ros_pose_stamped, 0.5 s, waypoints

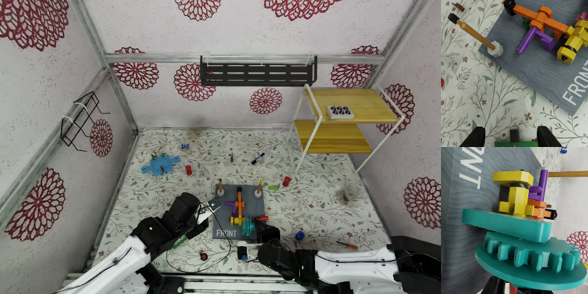R 185 -52 75, 80 32 -51, 49 13 86, 32. L 210 154 139, 56 -34 -75, -78 -52 -35, 43. Camera -74 76 833, 65 2 -76, 2 -100 -1
right_pose: {position: {x: 0.1850, y: -0.0521, z: 0.0753}, orientation: {x: 0.506, y: 0.704, z: 0.420, w: 0.267}}
right_gripper: {position: 0.0317}
left_pose: {position: {x: 0.2098, y: 0.1537, z: 0.1387}, orientation: {x: -0.798, y: 0.490, z: -0.350, w: 0.003}}
left_gripper: {position: 0.0435}

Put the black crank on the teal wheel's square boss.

right_pose: {position: {x: 0.1832, y: -0.0425, z: 0.0810}, orientation: {x: 0.506, y: 0.701, z: 0.428, w: 0.264}}
right_gripper: {position: 0.0000}
left_pose: {position: {x: 0.2099, y: 0.1537, z: 0.1387}, orientation: {x: -0.798, y: 0.490, z: -0.350, w: 0.002}}
left_gripper: {position: 0.0427}
